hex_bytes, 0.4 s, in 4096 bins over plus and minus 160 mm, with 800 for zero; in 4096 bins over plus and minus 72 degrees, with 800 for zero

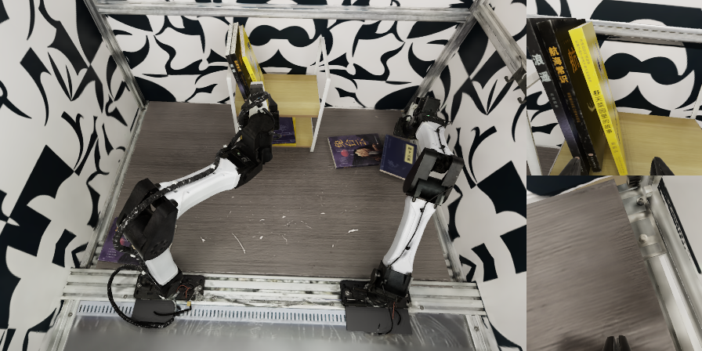R 570 859 713, 18 80 58, 95 1 -32, 0. L -1 571 582, -2 0 100, 100 -9 2, 46. Camera 904, 1 86 50, 100 -2 0

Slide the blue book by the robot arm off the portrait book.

7FE7F780580A7FB807FFF8018048048008008007CA
